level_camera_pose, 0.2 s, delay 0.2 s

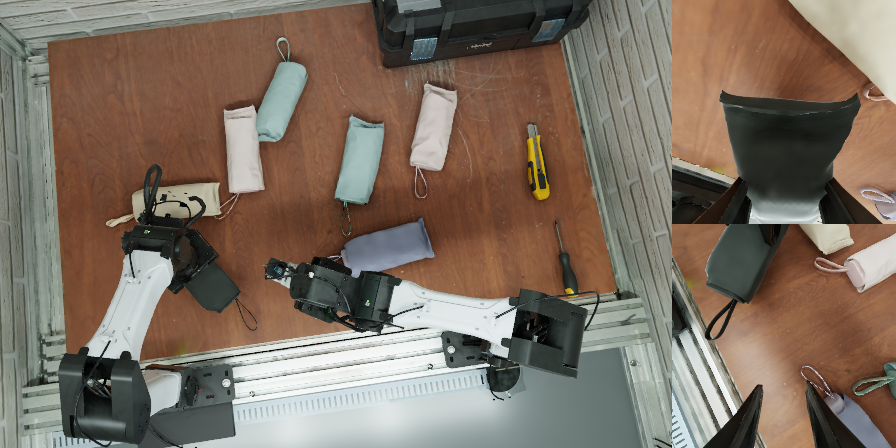R -51 1090 82, -48 86 19, 36 0 93, 46. L -266 1126 120, -1 100 -3, 74 2 67, 54. Camera 1193, 1 98 18, 100 -1 0
R487773271452586519536500593046 L433781280499600497574502567054

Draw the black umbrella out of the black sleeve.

R487773271452586519536500593045 L425780276500600500547500589043
